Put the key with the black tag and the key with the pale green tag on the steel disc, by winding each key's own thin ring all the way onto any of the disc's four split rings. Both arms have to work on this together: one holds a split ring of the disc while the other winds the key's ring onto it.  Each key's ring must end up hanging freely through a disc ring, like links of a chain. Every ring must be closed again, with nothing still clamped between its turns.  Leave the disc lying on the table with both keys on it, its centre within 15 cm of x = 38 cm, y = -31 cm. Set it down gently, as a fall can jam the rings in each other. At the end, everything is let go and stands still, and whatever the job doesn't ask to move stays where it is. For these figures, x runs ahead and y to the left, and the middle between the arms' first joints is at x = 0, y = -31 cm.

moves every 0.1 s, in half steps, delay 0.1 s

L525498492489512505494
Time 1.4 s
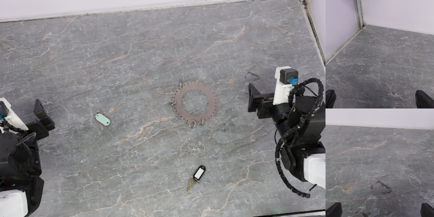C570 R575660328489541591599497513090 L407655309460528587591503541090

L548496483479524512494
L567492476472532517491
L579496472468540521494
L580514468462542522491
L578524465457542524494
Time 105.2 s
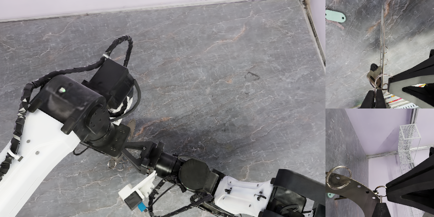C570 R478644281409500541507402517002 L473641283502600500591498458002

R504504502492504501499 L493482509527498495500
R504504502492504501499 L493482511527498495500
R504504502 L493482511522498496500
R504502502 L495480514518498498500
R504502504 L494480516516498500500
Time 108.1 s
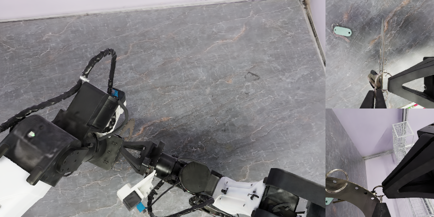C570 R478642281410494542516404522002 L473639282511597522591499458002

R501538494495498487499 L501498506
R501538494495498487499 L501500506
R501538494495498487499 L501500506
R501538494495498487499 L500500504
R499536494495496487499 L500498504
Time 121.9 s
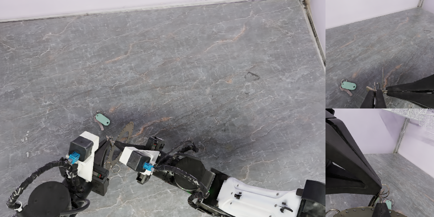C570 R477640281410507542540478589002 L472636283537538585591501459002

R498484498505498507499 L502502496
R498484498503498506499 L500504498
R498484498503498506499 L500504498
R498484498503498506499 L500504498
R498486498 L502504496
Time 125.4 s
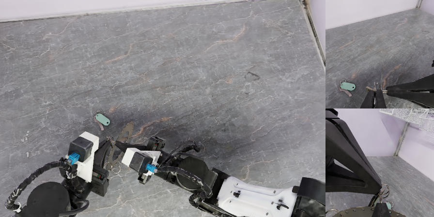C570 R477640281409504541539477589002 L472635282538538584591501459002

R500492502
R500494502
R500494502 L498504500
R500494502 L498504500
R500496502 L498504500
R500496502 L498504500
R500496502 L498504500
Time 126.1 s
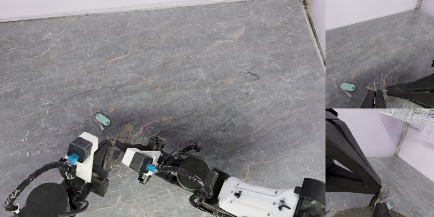C570 R477639281409504541539477589002 L472634282538537585591501458002

R500496502 L498504500
R500496502 L498504500
R500496502 L498504502
R500496502 L498504502
R500496502 L498504502
R500496502
R500496502
R500496502
R500496502
R500496502
R502496502
R502496502
R504496502
R504496502
R506496503
R506496503
R506498503
R506512505499502494499
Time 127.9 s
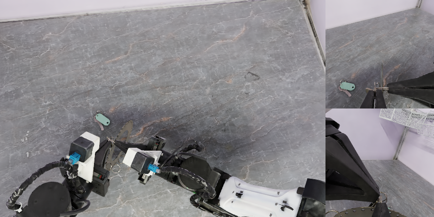C570 R477637281408501540539477589002 L472635282538538584591501458002

R506514505497502494499
R504514504497502494499
R504514504499502494499
R504514504
R504514504
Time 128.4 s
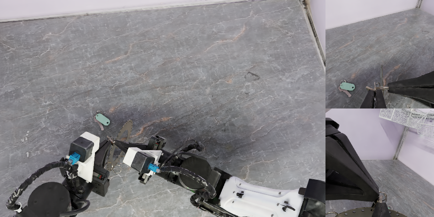C570 R478637281408501540539477589002 L472635282538538584591501458002

R502514502
R502514502
R502514502
R502512502
R502510500
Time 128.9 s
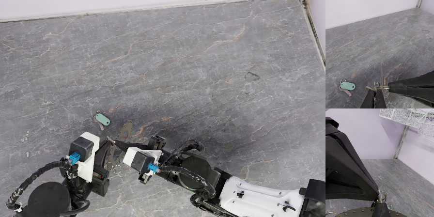C570 R478637281408502540538477589002 L472635282538538584591501459002

R502510500
R502508500
R502508500
R502506500
R502506502
R500506500 L500496500
R500504500 L500496500
R500506500
R500504502
R500504500
R500504500
R500504500
R500506500
R500506500
R500508500
R500508500
R500508500
R498506500
R498506500
R498506500
R498504500
R498506500
R498504500
R500506502
R500504502
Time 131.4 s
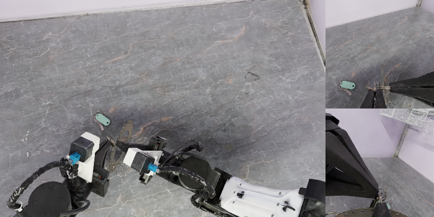C570 R478638281408503540538476589002 L472636282538539584591501459002

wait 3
R500502500
R498502498
R498504498
R498504498
hold
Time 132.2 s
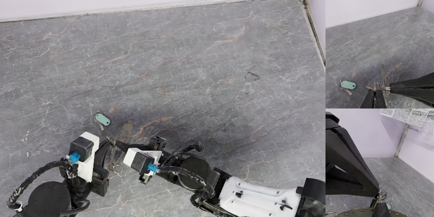C570 R478639281408503540538476589002 L472636282537539584591501459002

hold
hold
hold
L502498500500500500514
L502498500500500500514
L502498500500500500509
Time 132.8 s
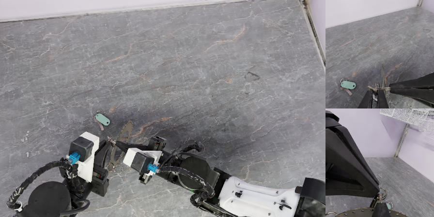C570 R478639281408503540538476589002 L472636282537539584591501459010

hold
hold
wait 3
R500506502508500497499 L498494496492500503500
R498510502517500494499 L495492493481500508500
R498510502527500489499 L495492493471500511500
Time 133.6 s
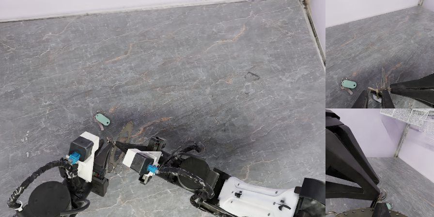C570 R478640281408504540538475589002 L472635282537540584591502459015

R500502502533500487499 L497498492462500514500
R502494502537500488499 L497516490454502518500
R502490502539500488499 L495524487450502519500
R502492502540500486499 L493524485450502519500
R502494504542500486499 L496520482450502519500
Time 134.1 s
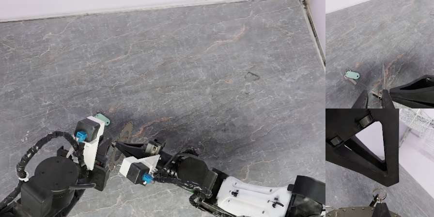C570 R478641281409504540534456583002 L472633284531559574591503460015

R502496504542500484499 L494516481450502517500
R502496504542500484499 L494516481448500517500
R502496504540500484499 L492518479448500519500
R502496504540500484499 L492518477448500519500
R502498504542500484499 L490520475448500517500
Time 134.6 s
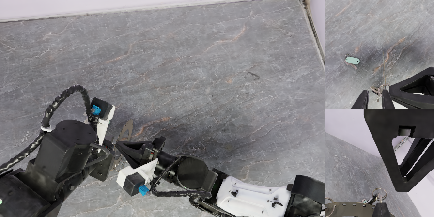C570 R478641281409504541528434570002 L473633285523580556591503459015

R502498504542500484499 L488520475448500517500
R501498506544500484499 L490520475448500517500
R503498506544500484499 L493518473450500517500
R503498506544500482499 L491518473450500517500
R504496504544500482499 L489516471450500517500
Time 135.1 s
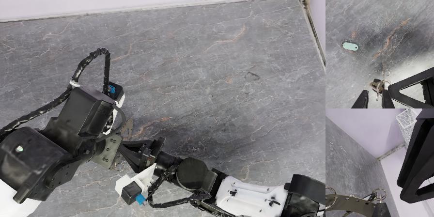C570 R478642281409503541520417552002 L474634286513593534591503458015

R502496504544500482499 L487516473450498517500
R502496504544500482499 L487516471448498519500
R503498506544500482499 L487514469448498519500
R503498506544500482499 L487514467448500519500
R503498506533500489499 L483510464458500514500
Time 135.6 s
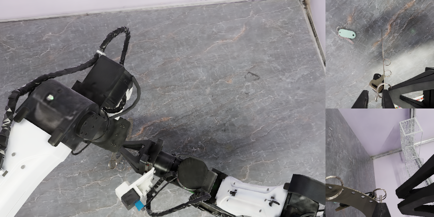C570 R478642281409503541510405529002 L475636288503599512591502458015

R502498504521500494499 L482506460469500509500
R502496504510500497499 L482502462477500506500
R502494504506500501499 L487498469482500502500
R502492504 L490498475486500503500
R501492506 L492498479486500501500
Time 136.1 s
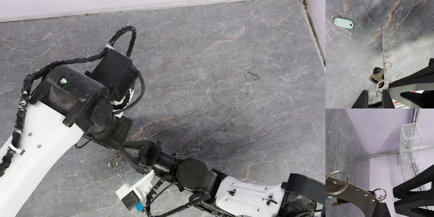C570 R478643281409503541505402519002 L474637286499600502591502458015

R502494504 L492500483488500501500
R500496502 L495502487492500501500
R500496502 L497504492
L500504496
hold
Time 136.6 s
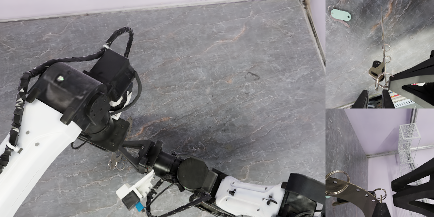C570 R478642282409502541506402517002 L473637284499600497591500459015

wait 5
L500508500500500500495
L500512500500500500495
L502514500
L504514502
L504512504
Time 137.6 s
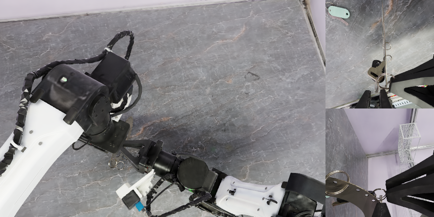C570 R478642282409502542506402517002 L472639283498600495591500459009

L504512504
L504506504
L504502504
R500494500 L501498506
R500492500 L501496506
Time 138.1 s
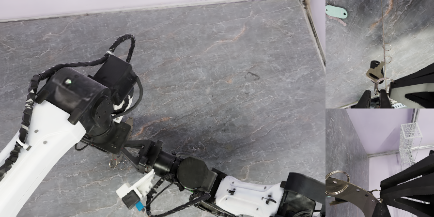C570 R478643282409503542505402518002 L472641283498600494591500459009

R500492500 L502496504
R500492498 L502496504
R500492498 L502496504
R500492498 L502496504
R500492498 L502494502
R500492500 L500494502
R500492500 L500494500
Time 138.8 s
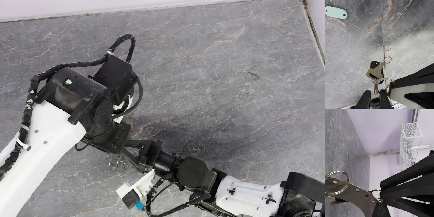C570 R478643282409503542505402518002 L473642283498600495591500458009

R500492500 L500496500
R500492500 L498496498
R500494500 L498498498
R500496500
R500496500
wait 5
L498494498
L498488498
R500496498489500505499 L500478500510500497500
